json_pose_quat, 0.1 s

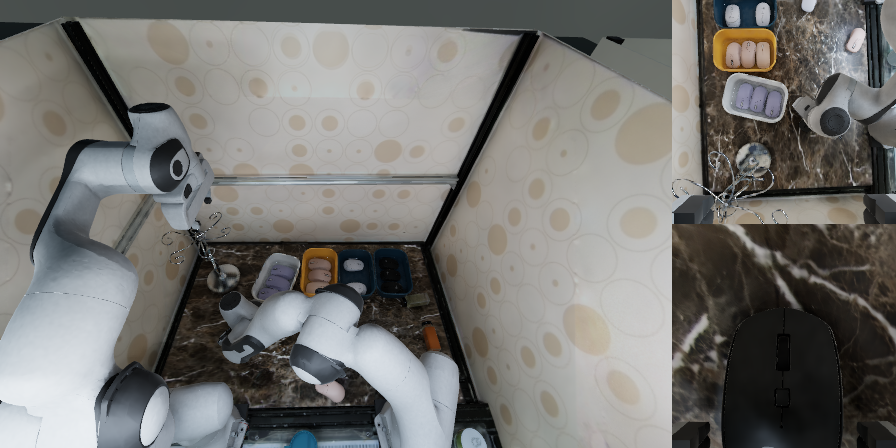R 301 257 24, 0 0 -100, 73 -69 0, 76. L 420 280 598, 0 0 -100, -100 4 0, 78. Camera -91 -49 1128, 66 -4 -75, -3 -100 3
{"right": {"position": [0.301, 0.257, 0.024], "rotation": [0.002, -0.919, -0.395, 0.001], "gripper": 0.076}, "left": {"position": [0.420, 0.280, 0.598], "rotation": [0.001, 0.692, -0.722, 0.001], "gripper": 0.078}}

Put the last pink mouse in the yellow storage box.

{"right": {"position": [0.301, 0.260, 0.019], "rotation": [0.001, -0.924, -0.382, 0.001], "gripper": 0.078}, "left": {"rotation": [0.001, 0.692, -0.722, 0.002]}}
